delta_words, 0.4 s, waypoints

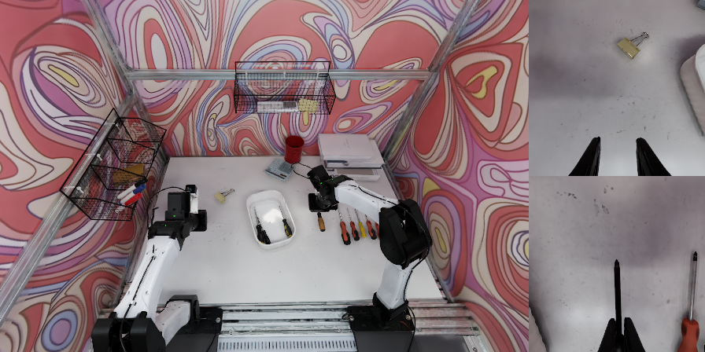R 218 822 517, 2 96 29, 100 -2 0, 7. L -233 734 422, 0 78 63, 100 -1 0, 31. Camera 898, 0 77 64, 100 0 0

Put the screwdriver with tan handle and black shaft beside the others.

R right 54 down 7 away 10 tipaway 4 tipleft 1 close 7 L tipaway 0 close 1
